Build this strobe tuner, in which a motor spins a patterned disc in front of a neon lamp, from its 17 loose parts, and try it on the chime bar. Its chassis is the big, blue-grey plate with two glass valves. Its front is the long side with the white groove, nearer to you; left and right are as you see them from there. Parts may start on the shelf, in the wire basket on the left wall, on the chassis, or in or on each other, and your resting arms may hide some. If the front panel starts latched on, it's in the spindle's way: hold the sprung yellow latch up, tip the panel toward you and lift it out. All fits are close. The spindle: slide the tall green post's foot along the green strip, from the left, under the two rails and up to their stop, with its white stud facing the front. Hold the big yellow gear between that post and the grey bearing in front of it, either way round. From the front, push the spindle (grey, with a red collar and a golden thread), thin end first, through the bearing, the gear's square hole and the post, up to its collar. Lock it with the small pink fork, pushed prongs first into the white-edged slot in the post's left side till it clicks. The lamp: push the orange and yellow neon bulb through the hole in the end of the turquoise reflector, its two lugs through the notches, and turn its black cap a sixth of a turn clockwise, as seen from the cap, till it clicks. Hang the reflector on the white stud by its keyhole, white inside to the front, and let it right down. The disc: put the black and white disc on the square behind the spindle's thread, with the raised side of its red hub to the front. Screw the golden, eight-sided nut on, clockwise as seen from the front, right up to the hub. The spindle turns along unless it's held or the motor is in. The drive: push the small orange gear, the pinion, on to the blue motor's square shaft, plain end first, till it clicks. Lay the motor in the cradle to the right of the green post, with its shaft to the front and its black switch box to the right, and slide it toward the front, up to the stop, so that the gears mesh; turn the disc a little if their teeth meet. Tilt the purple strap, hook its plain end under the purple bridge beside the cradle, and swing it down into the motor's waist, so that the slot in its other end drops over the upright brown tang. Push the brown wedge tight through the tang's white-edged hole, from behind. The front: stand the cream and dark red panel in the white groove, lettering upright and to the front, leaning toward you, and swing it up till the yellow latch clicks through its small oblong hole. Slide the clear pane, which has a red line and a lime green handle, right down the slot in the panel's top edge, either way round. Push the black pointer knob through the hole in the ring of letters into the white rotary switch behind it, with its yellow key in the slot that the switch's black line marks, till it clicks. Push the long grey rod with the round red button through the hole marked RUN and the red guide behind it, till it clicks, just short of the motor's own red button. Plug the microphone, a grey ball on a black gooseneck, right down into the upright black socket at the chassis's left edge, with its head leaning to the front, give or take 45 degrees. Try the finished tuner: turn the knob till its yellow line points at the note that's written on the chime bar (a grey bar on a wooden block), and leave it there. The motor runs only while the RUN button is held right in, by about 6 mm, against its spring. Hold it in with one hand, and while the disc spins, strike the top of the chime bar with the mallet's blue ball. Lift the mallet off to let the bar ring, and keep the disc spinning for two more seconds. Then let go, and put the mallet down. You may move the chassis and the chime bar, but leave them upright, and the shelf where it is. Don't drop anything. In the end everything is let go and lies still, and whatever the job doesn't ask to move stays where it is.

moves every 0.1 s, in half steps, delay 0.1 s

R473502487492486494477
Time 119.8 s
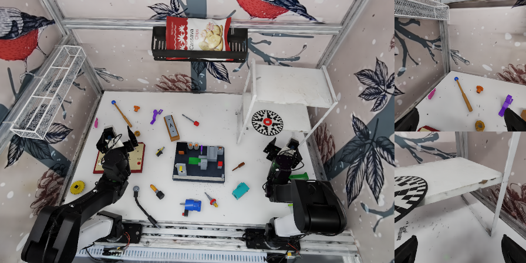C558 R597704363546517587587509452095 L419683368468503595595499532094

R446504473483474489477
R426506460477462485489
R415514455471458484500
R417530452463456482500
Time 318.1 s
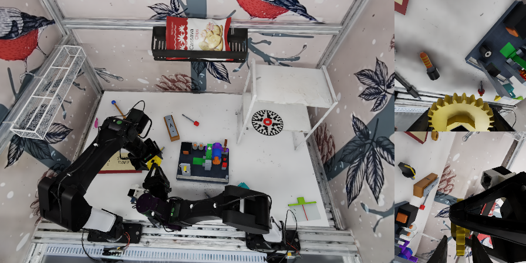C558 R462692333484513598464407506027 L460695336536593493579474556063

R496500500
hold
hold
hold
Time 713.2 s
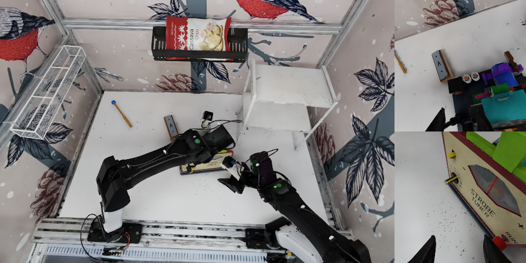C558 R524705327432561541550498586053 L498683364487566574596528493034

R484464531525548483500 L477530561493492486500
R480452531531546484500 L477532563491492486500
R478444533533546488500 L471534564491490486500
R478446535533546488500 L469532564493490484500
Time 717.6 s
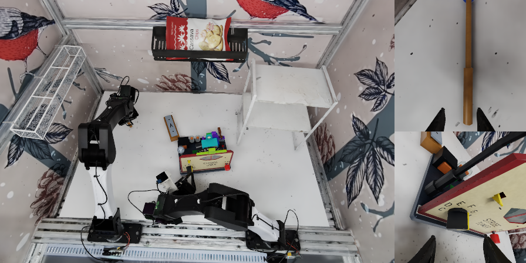C558 R492716332528532591564424507053 L409724410465587535578506563034

L502488534514506493500
L508486532514508493500
L510486532514508493500
L510484532514508493500
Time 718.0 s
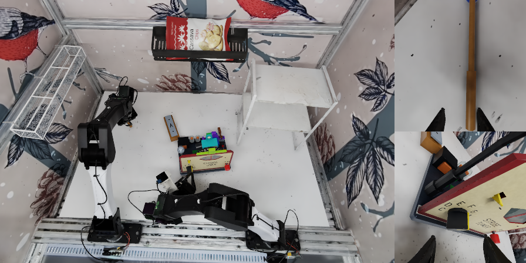C558 R492716332528532591564424507053 L408725410465587535577506563034

L510484530514508493500
L510484530512508495500
L507484526512506495500
L505486520508504498500
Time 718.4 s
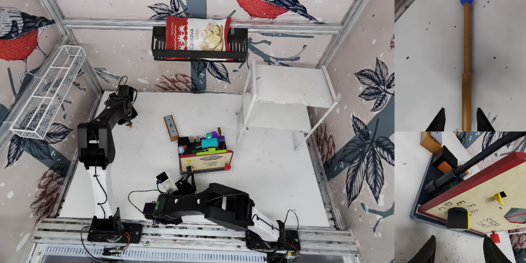C558 R492716332528532591564424507053 L408724412467587538579503562034

L503490512506502498500
L500492506
hold
hold
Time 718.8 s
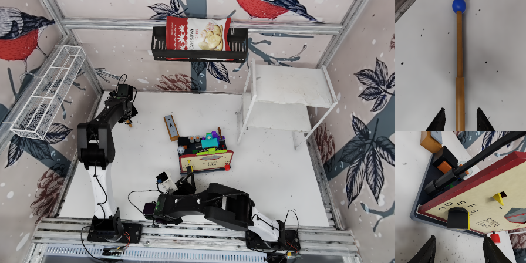C558 R492716332528532591564424507053 L409723414469586541580500560034

hold
R503506510502502500500
R505512520
R508514528
R508514530
R501506522
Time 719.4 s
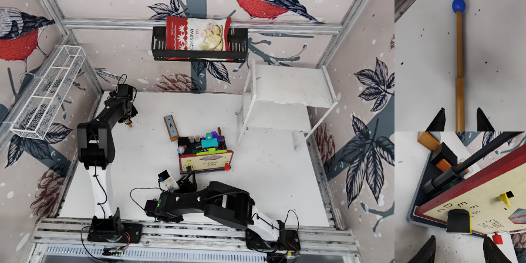C558 R494719335530532590564424506053 L409723414469586541580500560034

R497498520
R495494518
R497490520506498500500
R495484518506498502500
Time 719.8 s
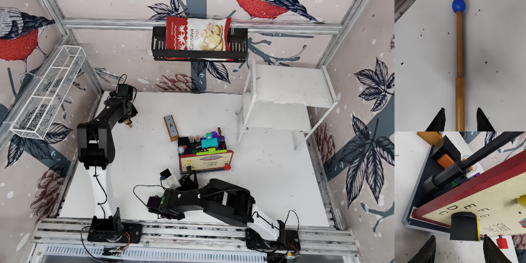C558 R495721337530533589563423507053 L409723414469586541580500560034

R495482518506498502500
R497482520508498502500
R497480518508498504500
R497476516508498504500
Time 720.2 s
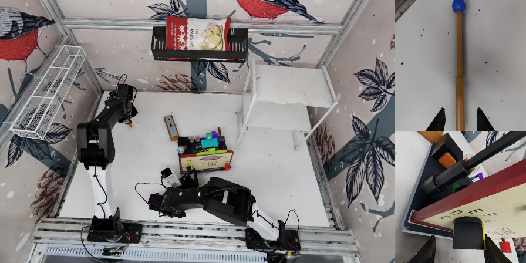C558 R495723339530533589563422508053 L409723414469586541580500560034

R493472510508498504500
R492470508508498504500
R492472508508500504460
R492472508508500504460
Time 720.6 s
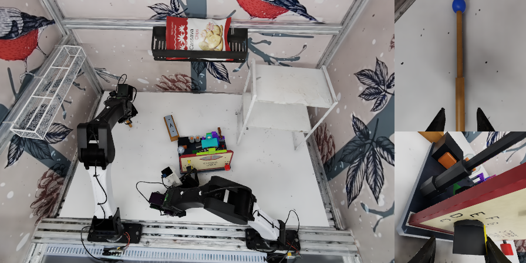C558 R496722339530532590562422507044 L409723414469586541580500560034

R488484505504500508466
R486488505505500510470
R486488505505500510470
R486488505505500510470
